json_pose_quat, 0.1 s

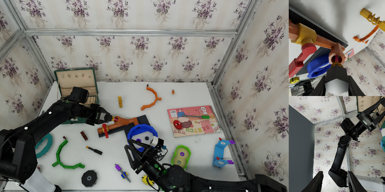R 144 -20 290, 64 73 24, -6 36 -93, 41. L 362 118 136, 25 -65 -72, 84 -22 49, 34. Camera -113 -62 867, 65 -1 -76, 0 -100 2
{"right": {"position": [0.144, -0.020, 0.290], "rotation": [0.770, -0.539, 0.296, -0.167], "gripper": 0.041}, "left": {"position": [0.362, 0.118, 0.136], "rotation": [0.368, 0.777, 0.505, -0.079], "gripper": 0.034}}

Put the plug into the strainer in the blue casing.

{"right": {"rotation": [0.770, -0.540, 0.296, -0.167]}, "left": {"position": [0.363, 0.116, 0.135], "rotation": [0.368, 0.777, 0.504, -0.078], "gripper": 0.000}}
